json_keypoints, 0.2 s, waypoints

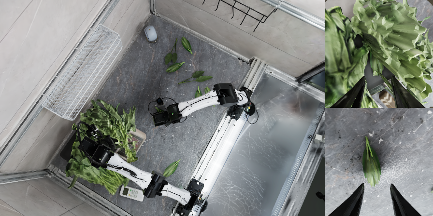R 320 -19 50, 17 -10 -98, -38 -93 3, 56. L 522 281 182, 31 -17 -94, -51 -86 -1, 56. Camera 235 199 1312, 11 -19 -98, -86 -50 0
{"right": {"points": [299.9, -7.0, 167.3, 334.5, 16.7, 48.5, 305.7, -53.9, 50.6]}, "left": {"points": [485.0, 301.9, 294.6, 502.4, 248.4, 182.0, 541.5, 313.9, 182.7]}}

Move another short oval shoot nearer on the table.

{"right": {"points": [317.2, -78.6, 197.2, 352.5, -53.8, 78.9, 323.7, -124.5, 80.2]}, "left": {"points": [451.5, 267.3, 336.1, 464.1, 214.4, 222.5, 503.5, 280.3, 222.1]}}
